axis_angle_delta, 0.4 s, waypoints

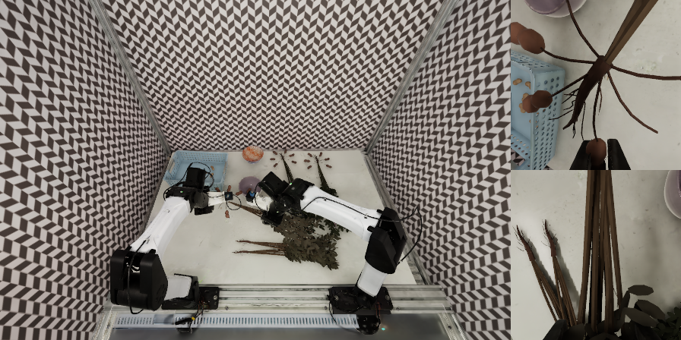R 252 23 149, 13 32 -94, 93 -37 0, 51. L 321 258 142, 44 -10 -89, -90 -15 -42, 13. Camera -115 55 888, 63 2 -78, 0 -100 -2

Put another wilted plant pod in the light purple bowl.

right position: -0.1 0.1 0.0; rotation: 0.07 0.81 -0.58 0.1; gripper: 4.7
left position: -0.3 1.5 0.2; rotation: -0.69 0.01 -0.72 0.4; gripper: 0.9
